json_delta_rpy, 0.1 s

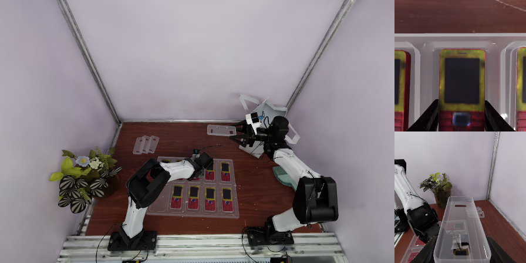R 348 -133 338, 13 99 -1, 99 -13 -2, 54. L 329 25 16, 46 -3 -89, -8 -100 0, 52. Camera -127 56 903, 65 -5 -76, -4 -100 3

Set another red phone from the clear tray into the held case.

{"right": {"grip": 0.14}, "left": {"position": {"x": 0.5, "y": -1.1, "z": 8.3}, "rotation": {"roll": -0.5, "pitch": -0.6, "yaw": -0.5}, "grip": 0.12}}
